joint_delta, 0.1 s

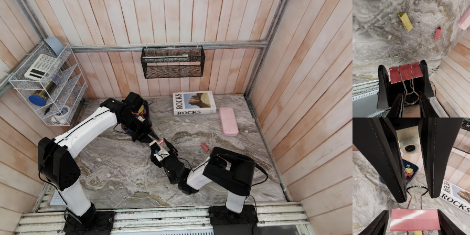R joints 62 100 29 65 38 -17, 281 5 147, 91 41 -10, 41 -84 35, 63. L joints -31 103 95 -67 35 -58, 279 22 199, -13 -60 -79, 41 -76 51, 19. Camera -142 -72 857, 64 -1 -77, -4 -100 -2

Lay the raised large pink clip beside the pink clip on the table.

R498499500518499497479 L501500500500500503487
